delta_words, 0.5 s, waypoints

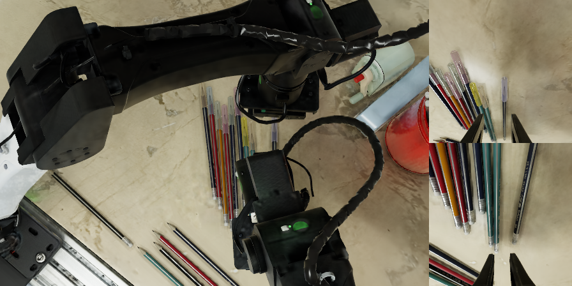R 77 715 28, 0 100 6, 100 0 7, 19. L 88 687 213, 1 100 -8, 100 -1 -7, 29. Camera 756, 0 97 23, 100 0 0

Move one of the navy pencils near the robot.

R right 18 down 13 away 7 tipaway 2 cw 6 tipleft 1 open 1 L right 18 down 29 near 10 ccw 1 tipleft 1 open 1
